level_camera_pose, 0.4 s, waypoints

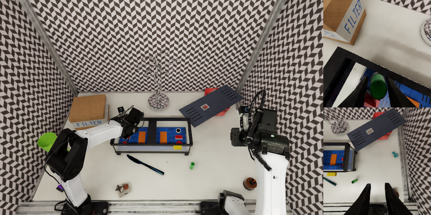R 305 619 356, 0 81 58, 100 0 0, 31. L -199 803 509, -26 79 56, 91 1 41, 38. Camera 889, 0 78 63, 100 1 0
R576655339500581558600500500031 L450701377474579556591501541038

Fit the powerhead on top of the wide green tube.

L450690372473580553591503542037
